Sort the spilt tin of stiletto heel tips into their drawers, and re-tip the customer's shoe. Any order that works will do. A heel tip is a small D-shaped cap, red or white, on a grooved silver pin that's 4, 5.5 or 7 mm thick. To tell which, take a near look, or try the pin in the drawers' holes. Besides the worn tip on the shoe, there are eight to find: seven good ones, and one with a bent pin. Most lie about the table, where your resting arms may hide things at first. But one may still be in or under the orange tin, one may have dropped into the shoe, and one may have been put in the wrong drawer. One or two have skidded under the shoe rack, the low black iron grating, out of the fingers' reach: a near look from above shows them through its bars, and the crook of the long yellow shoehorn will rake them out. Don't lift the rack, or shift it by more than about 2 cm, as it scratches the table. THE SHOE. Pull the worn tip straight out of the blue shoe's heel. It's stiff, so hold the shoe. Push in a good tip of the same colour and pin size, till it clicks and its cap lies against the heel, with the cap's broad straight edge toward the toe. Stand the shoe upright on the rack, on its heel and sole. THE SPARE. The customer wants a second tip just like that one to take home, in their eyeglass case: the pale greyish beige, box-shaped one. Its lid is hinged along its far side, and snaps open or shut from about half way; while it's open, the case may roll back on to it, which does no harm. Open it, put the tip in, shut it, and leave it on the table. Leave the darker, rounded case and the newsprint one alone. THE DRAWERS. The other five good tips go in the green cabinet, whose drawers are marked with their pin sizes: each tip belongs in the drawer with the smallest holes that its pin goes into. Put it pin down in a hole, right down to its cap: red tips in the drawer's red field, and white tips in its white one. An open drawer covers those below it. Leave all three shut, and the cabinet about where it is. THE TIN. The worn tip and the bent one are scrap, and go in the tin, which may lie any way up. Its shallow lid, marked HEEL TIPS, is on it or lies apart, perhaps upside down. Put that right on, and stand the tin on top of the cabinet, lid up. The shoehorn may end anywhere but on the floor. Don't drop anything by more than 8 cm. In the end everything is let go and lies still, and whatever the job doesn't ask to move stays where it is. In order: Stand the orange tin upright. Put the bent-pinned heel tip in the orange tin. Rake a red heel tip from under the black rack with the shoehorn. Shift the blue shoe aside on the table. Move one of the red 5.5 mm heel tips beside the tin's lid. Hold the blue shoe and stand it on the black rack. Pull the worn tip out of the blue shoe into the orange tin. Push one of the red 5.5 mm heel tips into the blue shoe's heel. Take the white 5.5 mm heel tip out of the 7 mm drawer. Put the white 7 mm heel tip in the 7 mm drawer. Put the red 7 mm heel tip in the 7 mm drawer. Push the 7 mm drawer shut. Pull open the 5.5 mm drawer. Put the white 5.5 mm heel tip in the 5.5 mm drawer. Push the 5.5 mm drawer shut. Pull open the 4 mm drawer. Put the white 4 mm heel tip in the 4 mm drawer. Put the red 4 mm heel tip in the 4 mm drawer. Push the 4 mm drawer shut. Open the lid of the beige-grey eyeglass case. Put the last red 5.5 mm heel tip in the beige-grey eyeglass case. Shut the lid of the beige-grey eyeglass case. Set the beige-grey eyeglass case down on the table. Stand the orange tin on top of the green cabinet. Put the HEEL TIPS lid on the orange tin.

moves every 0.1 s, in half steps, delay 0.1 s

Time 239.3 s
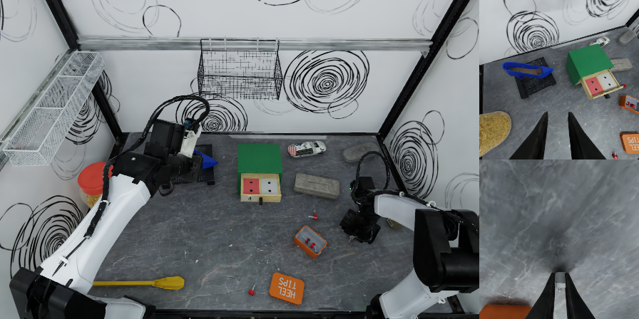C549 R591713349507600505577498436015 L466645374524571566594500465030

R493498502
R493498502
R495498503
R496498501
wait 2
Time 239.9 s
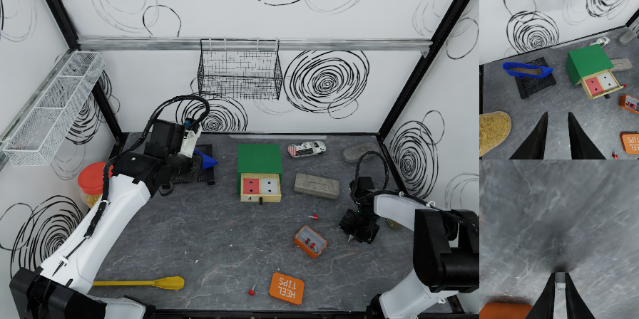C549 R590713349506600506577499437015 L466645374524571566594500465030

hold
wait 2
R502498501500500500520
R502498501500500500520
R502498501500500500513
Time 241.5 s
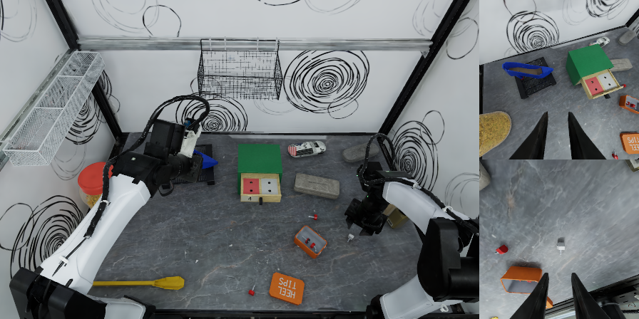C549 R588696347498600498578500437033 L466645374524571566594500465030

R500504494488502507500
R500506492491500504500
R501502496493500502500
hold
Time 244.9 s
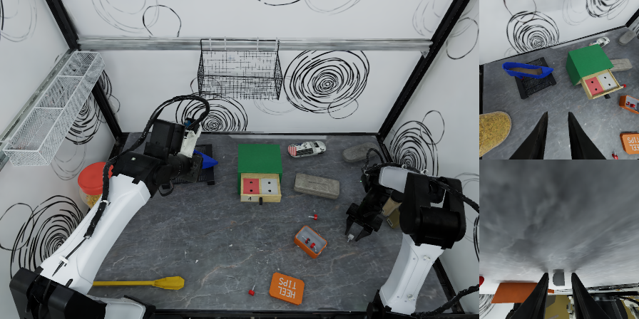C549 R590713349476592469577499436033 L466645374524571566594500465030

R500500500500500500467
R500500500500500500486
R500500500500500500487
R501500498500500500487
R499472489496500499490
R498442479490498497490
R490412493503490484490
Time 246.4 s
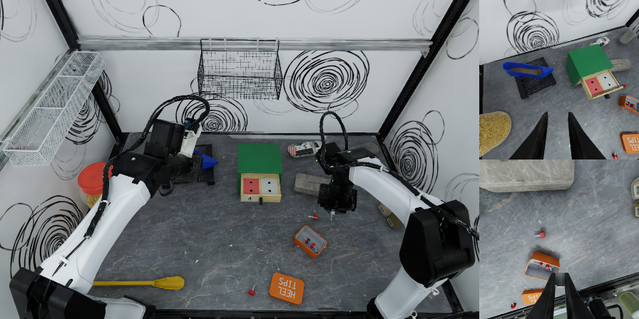C549 R567685359514599507595488472014 L466645374524571566594500465030

R400372600605474477490
R397372595606480487490
R395376588603482497490
R400388577596488505490
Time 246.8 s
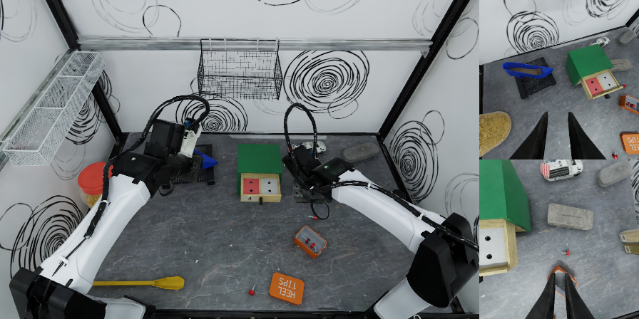C549 R549673368518585550598486487014 L466645374524571566594500465030

R402390571592490512490
R409400563586492519490
R414404558583494524490
R428426548571498527490
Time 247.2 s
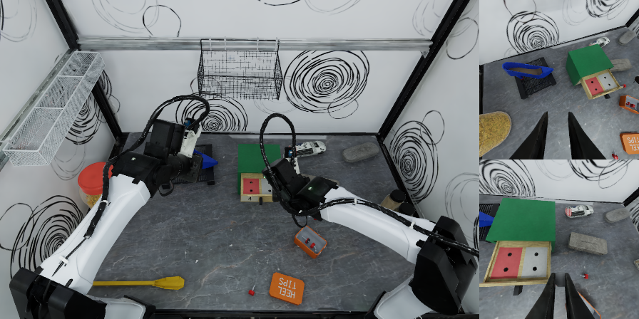C549 R533668374510564576599491495015 L466645374524571566594500465030

R434444541563498527490
R456476529544502521490
R471504521529502515490
R485510514520504510490
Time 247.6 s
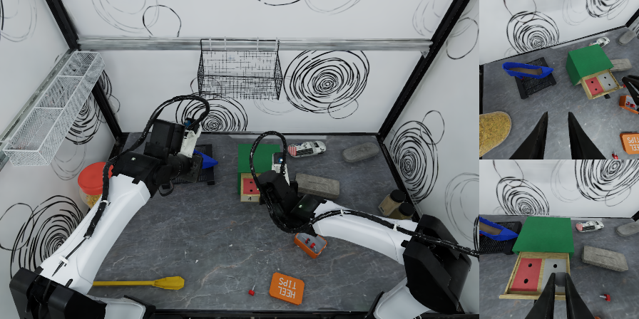C549 R524669377502548587600497499015 L466645374524571566594500465030

R491506510518506509490
R493498508514506508490
R494494507513506506490
R496482507515506506490
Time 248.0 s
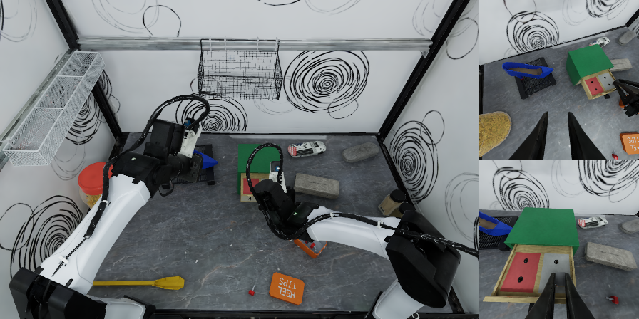C549 R524677377502548587600496500015 L466645374524571566594500465030

R496476507514506508490
R496472507514506508490
R498472508512504508490
R498472508512504508490
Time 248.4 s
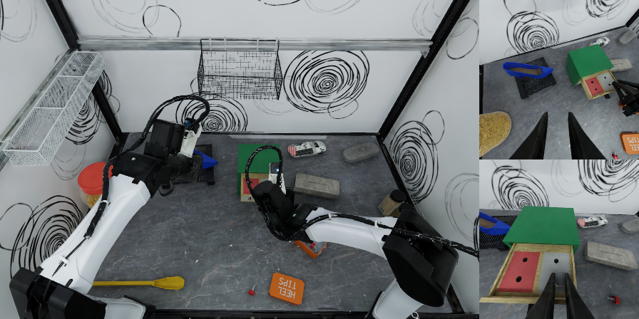C549 R524678377503548588600496499015 L466645374524571566594500465030

R496472507512504508490
R498474508512504508490
R498476506510504507490
R499482504507502504490
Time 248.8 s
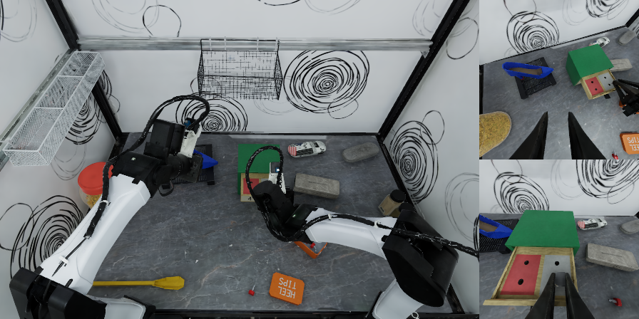C549 R523676377503545589600498498015 L466645374524571566594500465030

R499488502
R500492500
R500494500
R500496500
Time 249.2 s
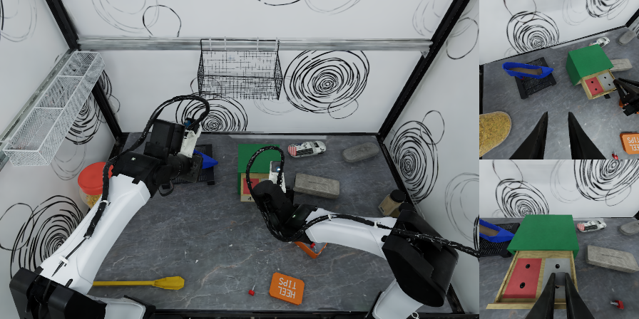C549 R523675378503543590600499497015 L466645374524571566594500465030

hold
R500496500
hold
hold
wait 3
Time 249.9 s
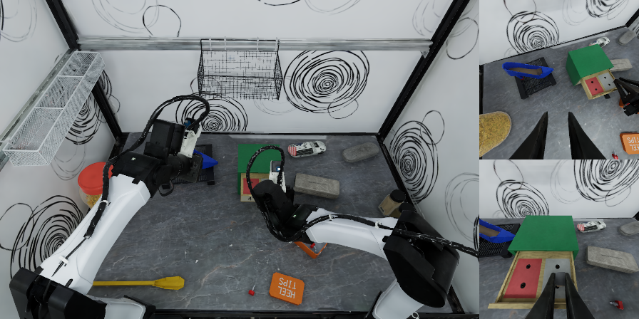C549 R523674378503543590600499497015 L466645374524571566594500465030

hold
R497504497
R493506494499500502490
R493510494
R492512491
R495512494
R499512496
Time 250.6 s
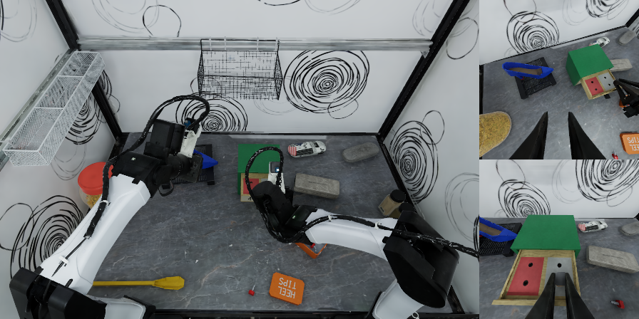C549 R522675377502543590600499498015 L466645374524571566594500465030

R501510498
R501510498
R500510500
R500512500
R500514500
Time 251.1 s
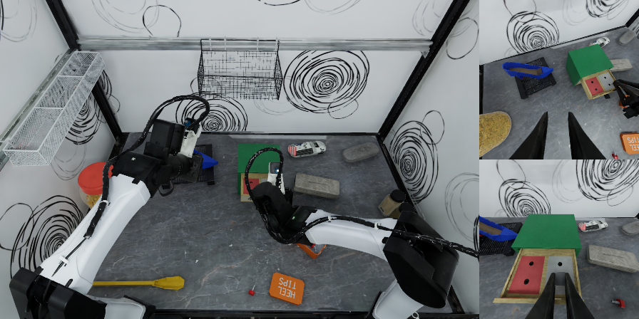C549 R522675377502543590600500498015 L466645374524571566594500465030

R499516502
R499516502
R498518501
R500526500
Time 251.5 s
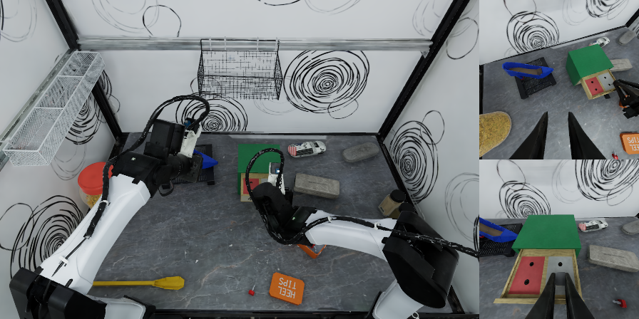C549 R522675377502542591600501498015 L466645374524571566594500465030

R500534500
R500532500
R499526502
R499518502
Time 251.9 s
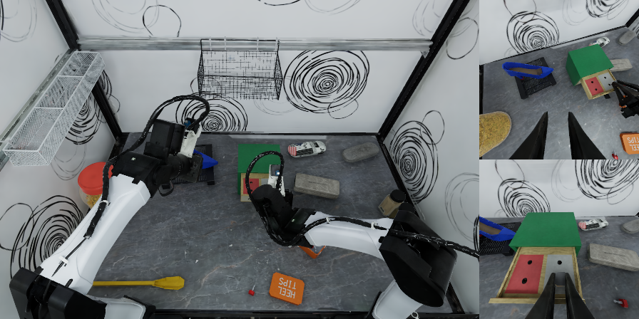C549 R522677377502542591600501498015 L466645374524571566594500465030

R499514502
R499516502
R500518500
R500516500
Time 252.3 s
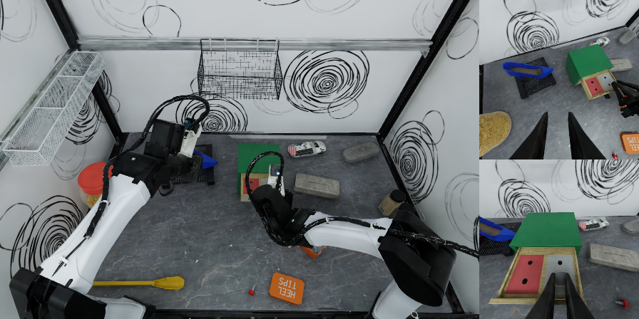C549 R522677377502542591600501498015 L466645374524571566594500465030

R500510500
hold
hold
hold
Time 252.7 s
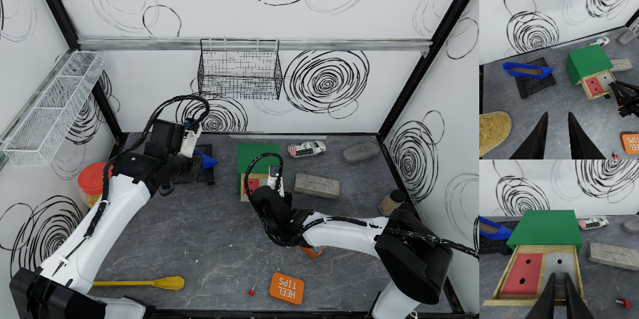C549 R522679377502542590600500497015 L466645374524571566594500465030

R500502500499498498514
R500502500499498498513
R500502500499498498511
hold
hold
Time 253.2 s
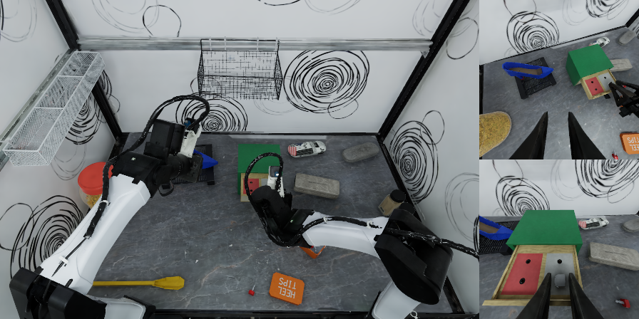C549 R522679377502542590600500497026 L466645374524571566594500465030

hold
R508492481491496487500
R515480463484494477500
R506466437477474458508
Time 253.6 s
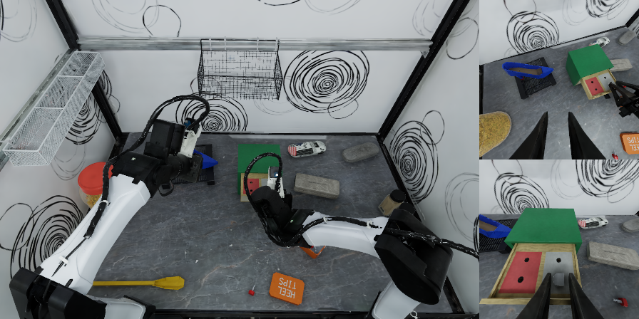C549 R523679376503544590600497498026 L466645374524571566594500465030

R499456418471456443508
R489460411467436434500
R481472409465424429500
R481492407463416427500
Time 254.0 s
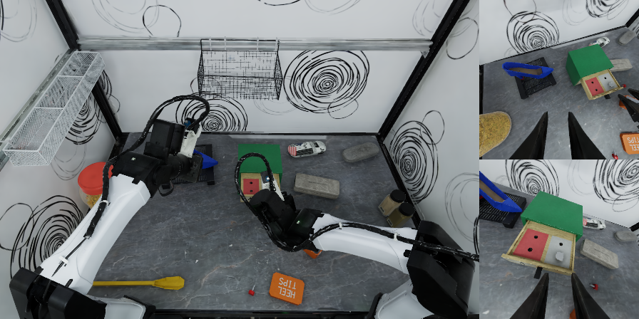C549 R522675365498555583594472520033 L466645374524571566594500465030

R482504405464412425500
R482508405465410429500
R481506407465408434500
R481506407466406440500
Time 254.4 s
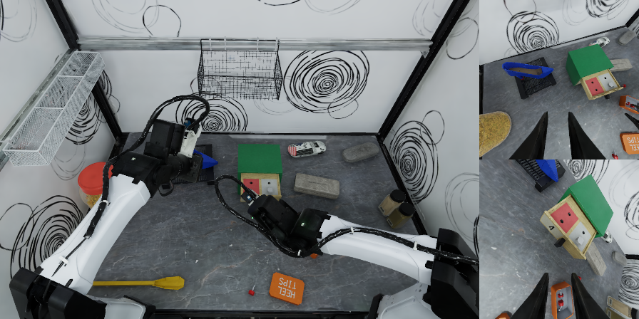C549 R518677352490572569561450561033 L466645374524571566594500465030

R481506407466404444500
R482510405465400448500
R481514403465398450500
R481522403464396452500
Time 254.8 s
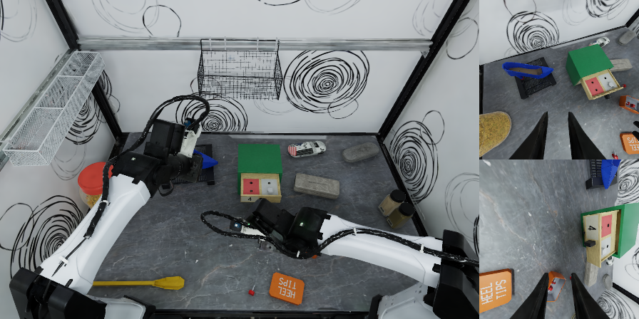C549 R515679340484585550512451586033 L466645374524571566594500465030

R481530401464396454500
R483534401462394460500
R483532401460394465500
R479534400458394471500
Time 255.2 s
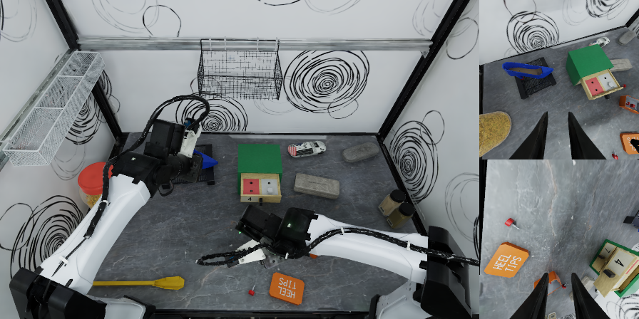C549 R511684327486595528459468585033 L466645374524571566594500465030

R477536400457396475500
R476544405459406482500
R478550412462416487500
R489550432470444489500
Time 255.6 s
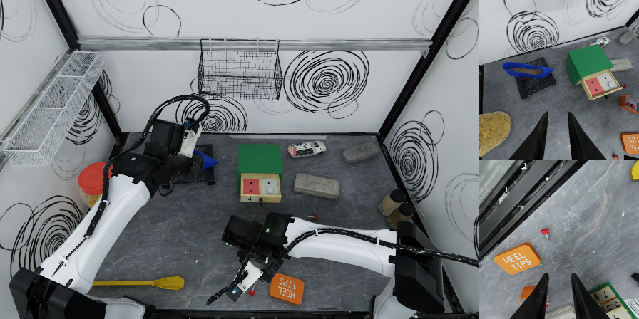C549 R507692316491599506420489559033 L466645374524571566594500465030

R496548451476466489500
R501526469485484494500
R502510478488492497500
R506498481490496499500
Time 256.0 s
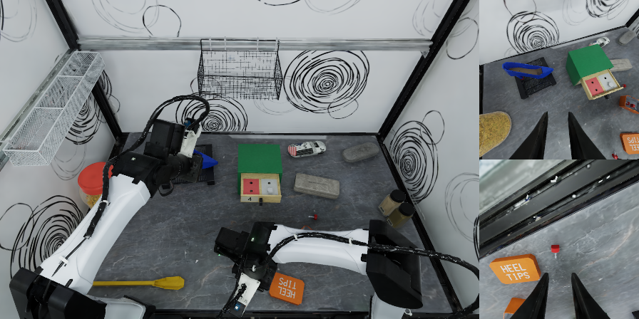C549 R505700310496600497410498544033 L466645374524571566594500465030

R508498481490498499500
R508498481490498497500
R510498480490498497500
R511498483490498497500
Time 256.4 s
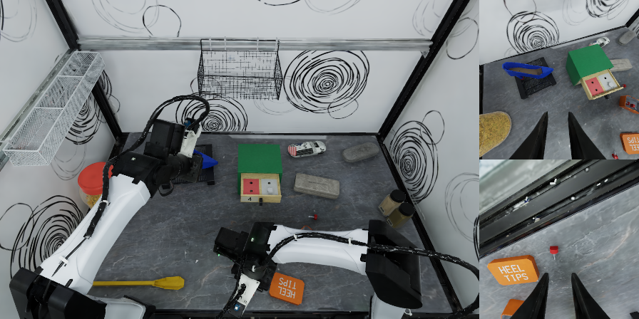C549 R504700310495600496410497544033 L466645374524571566594500465030

R510498486493498496500
R509498490
R507498496
R502498499
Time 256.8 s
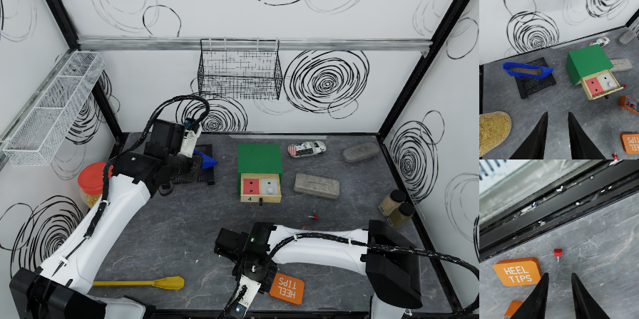C549 R506700308496600493410500543033 L466645374524571566594500465030

hold
hold
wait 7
R487518502502502507500
R476540505505502512500
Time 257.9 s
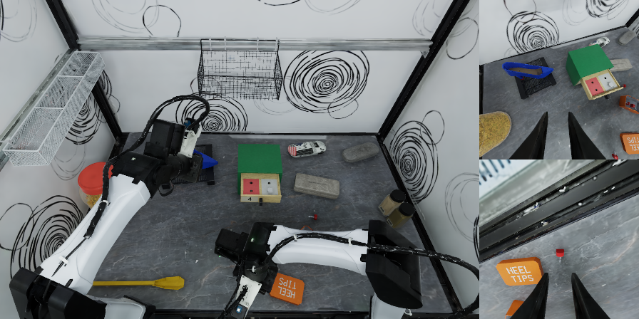C549 R506700308497600492410501543033 L466645374524571566594500465030

R479556500504502509500
R488564497
R495558496500502500500
R501552496
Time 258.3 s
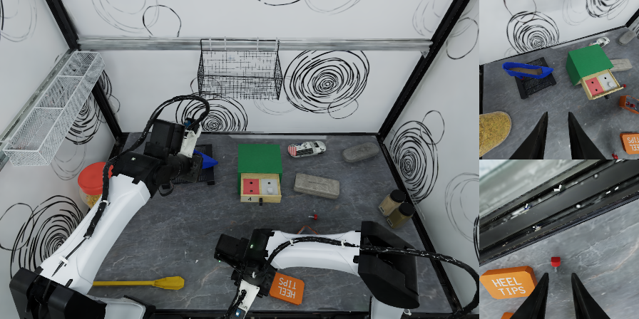C549 R504706307494600493409497542033 L466645374524571566594500465030

R504542495499504498500
R510536495497504495500
R507526496
R507520498
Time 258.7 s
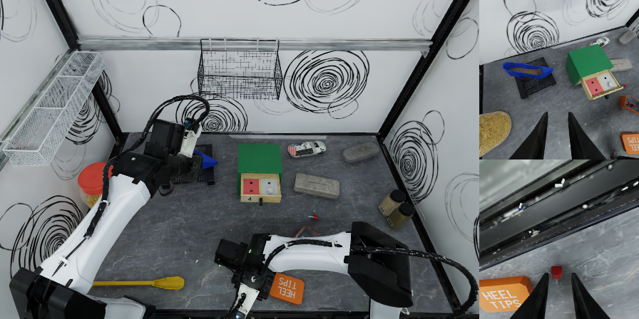C549 R504710307495600493409498542033 L466645374524571566594500465030

R507516498
R507516498
R507516498
R507516498
R507514498
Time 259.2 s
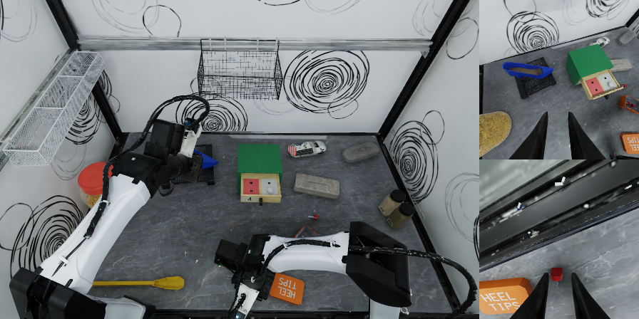C549 R504711307495600493409499542033 L466645374524571566594500465030

R505508497
hold
hold
hold
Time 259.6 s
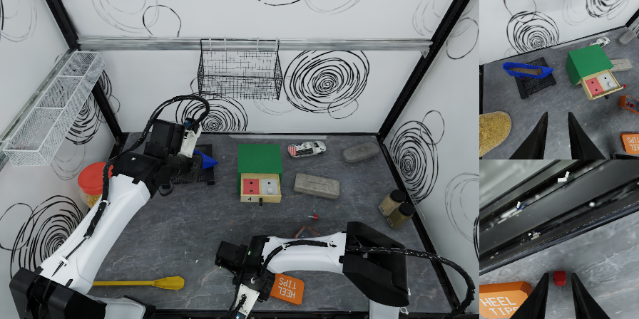C549 R505713306496600492410500543033 L466645374524571566594500465030

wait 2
R500500500500500500494
R500500500500500500494
R500500500500500500488
R500500500500500500488
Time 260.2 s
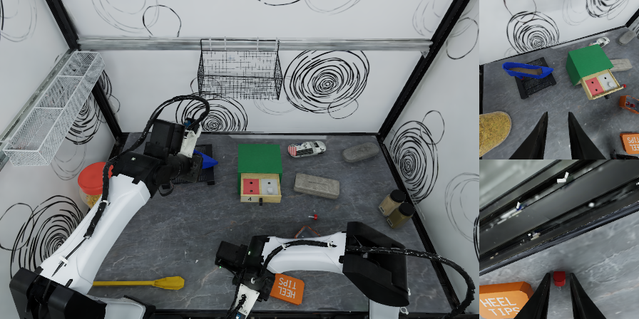C549 R505713306496600492410500543026 L466645374524571566594500465030

R500500500500500500488
R500500500500500500490
R500500500500500500491
R500500500500500500495
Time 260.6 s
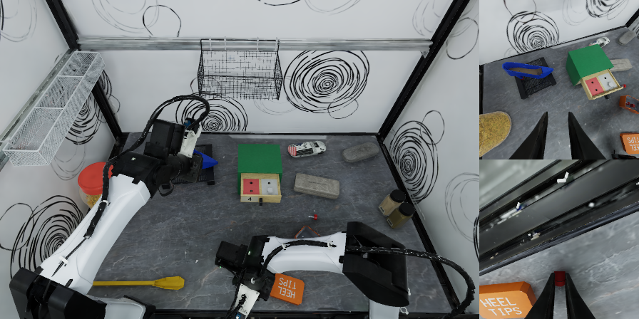C549 R505713306496600492410500543015 L466645374524571566594500465030

R500500500500500500495
R511478499499500496495
R522456496496502491504
R518438516497512495500
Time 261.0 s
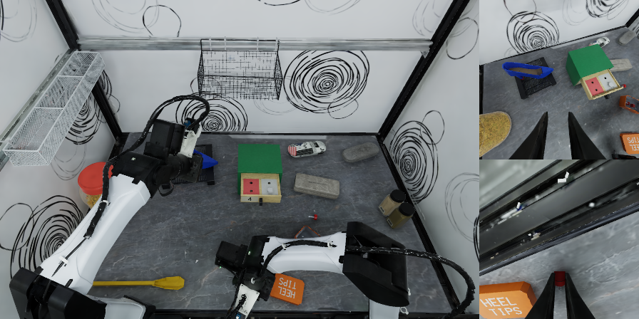C549 R506713306497600492410501543015 L466645374524571566594500465030

R507420540501522502500
R494434569505532512500
R493456588506540514500
R498490579505534510500
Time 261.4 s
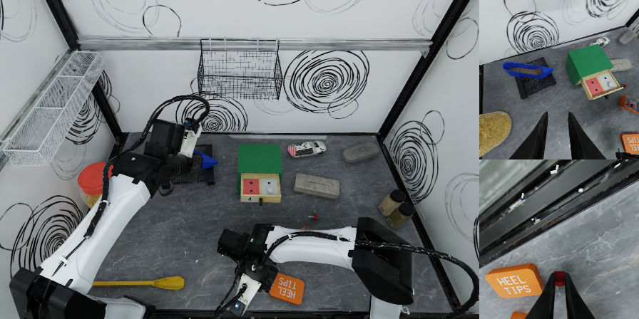C549 R508706314496600492417501555015 L466645374524571566594500465030

R495510565505528510500
R490522543504516507500
R491534524503508505500
R500536508500502500500
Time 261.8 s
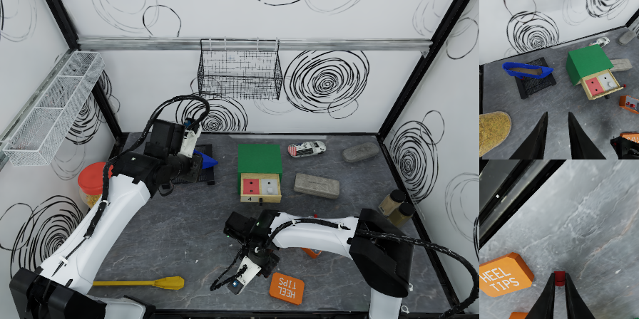C549 R508708321493600494423498564015 L466645374524571566594500465030

R508530502499502498500
R503516505
R500506506
R498502506
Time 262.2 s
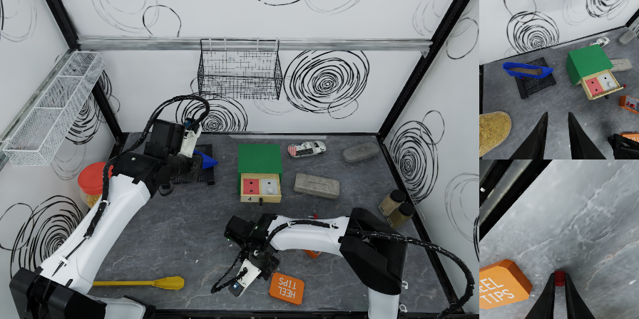C549 R509712320494600493423500564015 L466645374524571566594500465030

R500500506
R500500506
R501500504
R501500504
hold
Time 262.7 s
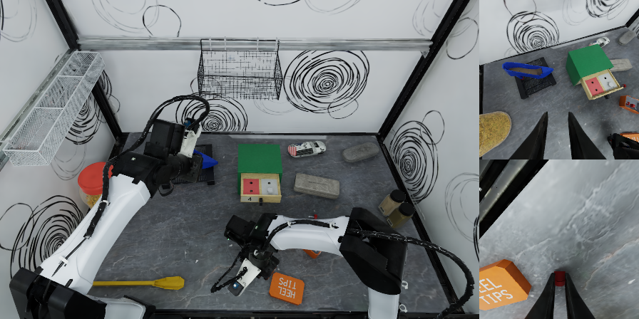C549 R509712321494600493423500564015 L466645374524571566594500465030

hold
hold
hold
hold
R500500500500500500520
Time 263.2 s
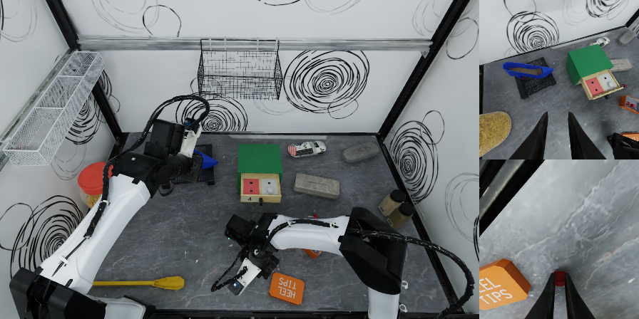C549 R509712321494600493424499565015 L466645374524571566594500465030

R500500500500500500520
R500500500500500500513
hold
hold
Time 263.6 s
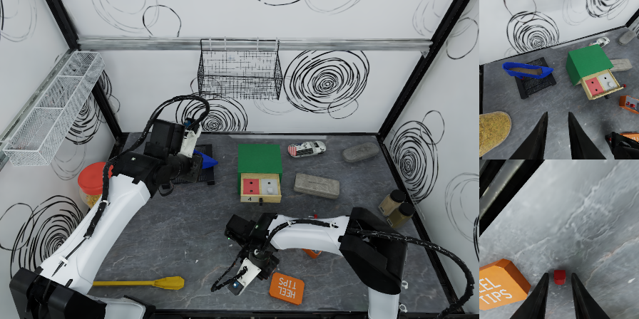C549 R509712321494600493424499565033 L466645374524571566594500465030

hold
R518472495499500489500
R539444488497500480500
R537408502509500476500
R530378519524500476500
R506394523531498486500
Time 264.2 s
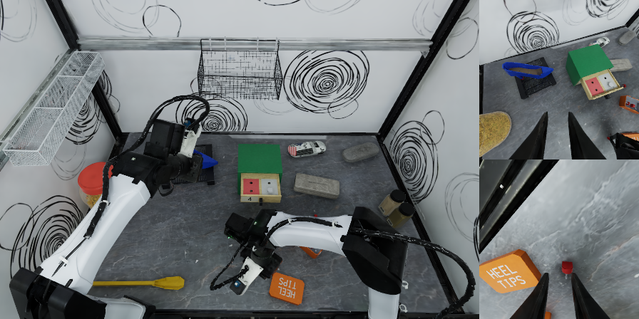C549 R512707321502600493425506565033 L466645374524571566594500465030

R490424512529496494500
R498460501518496495500
R501476502512498495500
R502476507509498496500
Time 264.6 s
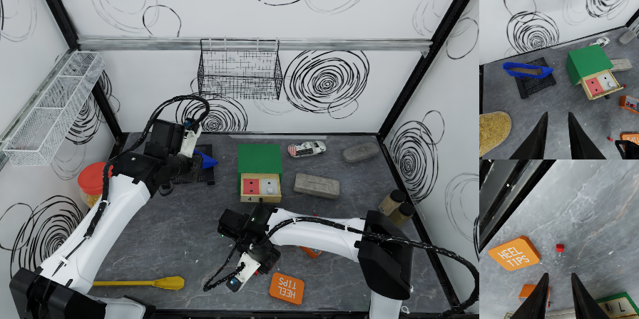C549 R510698322505600503424502565033 L466645374524571566594500465030

R500476506509498498500
R498478506508498500500
R499480504506498500500
R497482503506498502500
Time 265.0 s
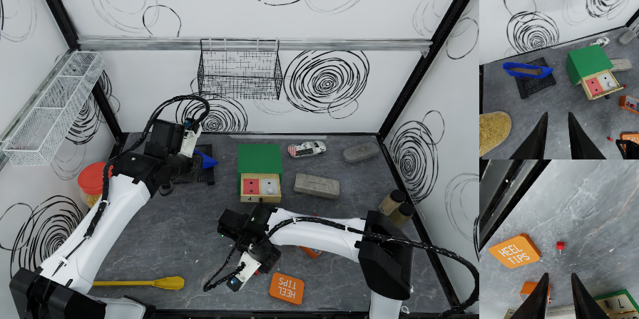C549 R511698323506600504424502565033 L466645374524571566594500465030

R498484501
R498488499
R500490500
R500494500
